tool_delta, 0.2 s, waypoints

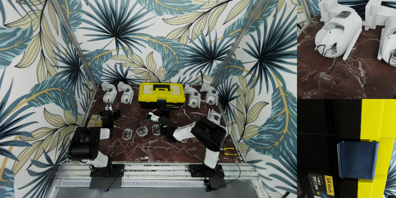R 109 757 497, 3 16 99, 3 -99 16, 79. L -282 788 514, -18 36 91, 98 3 18, 90. Camera 884, 0 79 62, 100 0 0

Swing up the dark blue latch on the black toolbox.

R510504503497500497499
